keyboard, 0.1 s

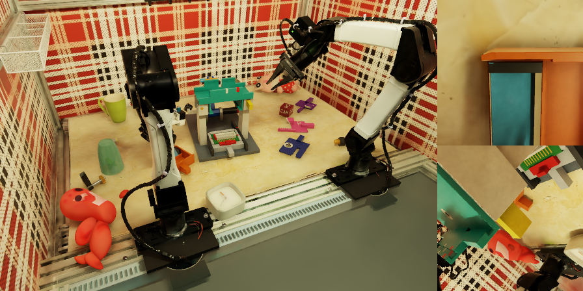R 173 394 904, -74 65 -14, 62 60 -50, 17. L -182 579 807, 17 97 19, 72 1 -69, 61. Camera 640, 0 58 82, 100 0 0

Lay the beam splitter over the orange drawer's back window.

R> x1 L> f2 w1
